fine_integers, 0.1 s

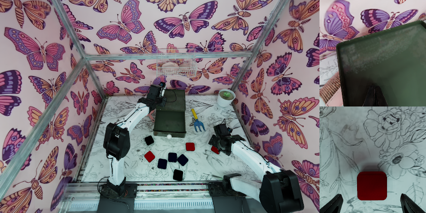R 231 -313 70, 30 -22 -93, -60 -80 -1, 83. L 515 45 222, 71 -35 -61, -45 -89 0, 0. Camera -105 61 898, 63 0 -78, -1 -100 -2
23097,-31280,6991,28220,-9481,5515,8322,51544,4513,22176,25770,-6103,12748,0

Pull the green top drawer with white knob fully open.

23186,-31326,6668,28279,-9389,5392,8408,51179,4683,20620,26132,-6177,12154,0
